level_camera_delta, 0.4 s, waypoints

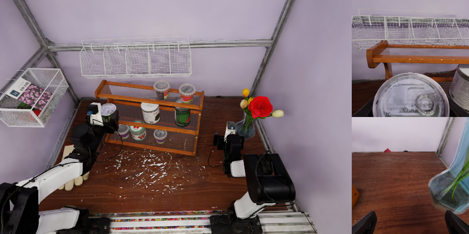R 255 766 532, 14 34 93, 99 -7 -13, 92. L -298 602 537, 16 1 99, 99 -1 -16, 72. Camera 871, 0 76 65, 100 0 0

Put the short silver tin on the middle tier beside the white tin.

R500500500 L501513501497501501495
